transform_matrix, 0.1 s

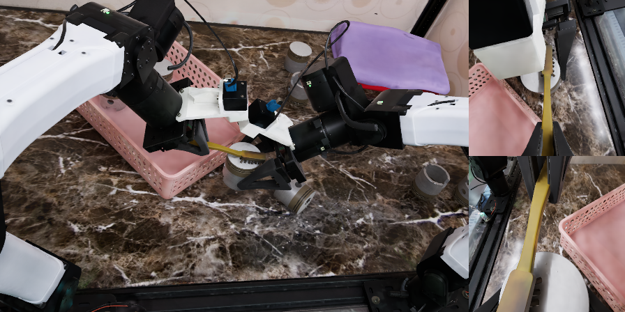R 185 12 134, -4 80 -59, 100 4 -2, 55. L 182 87 192, 0 -64 -77, -98 14 -11, 10. Camera -251 195 703, 61 -23 -76, -13 -97 19
right matrix: -0.009 0.999 -0.044 0.185 0.594 0.041 0.804 0.012 0.805 -0.018 -0.593 0.134; gripper: 0.055
left matrix: -0.178 -0.984 -0.001 0.182 -0.754 0.137 -0.642 0.087 0.632 -0.113 -0.766 0.192; gripper: 0.010

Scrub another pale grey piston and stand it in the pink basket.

right matrix: 0.006 1.000 -0.008 0.198 0.586 0.003 0.810 0.006 0.810 -0.010 -0.586 0.136; gripper: 0.014
left matrix: -0.112 -0.994 0.006 0.187 -0.788 0.085 -0.609 0.102 0.605 -0.072 -0.793 0.177; gripper: 0.000
